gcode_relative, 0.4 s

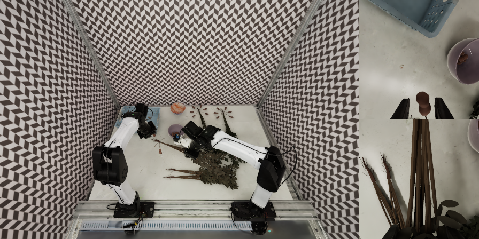R 252 21 147, 13 32 -94, 93 -37 0, 51. L 375 237 142, 25 -21 -95, 44 -85 30, 30. Camera -115 55 888, 63 2 -78, 0 -100 -2

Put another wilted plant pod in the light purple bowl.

T1 G91 G1 X0.0 Y0.0 Z0.0 A0.0 B0.0 C0.0 S47.2
T2 G91 G1 X0.4 Y-0.1 Z-0.1 A-0.3 B0.0 C-0.1 S24.4
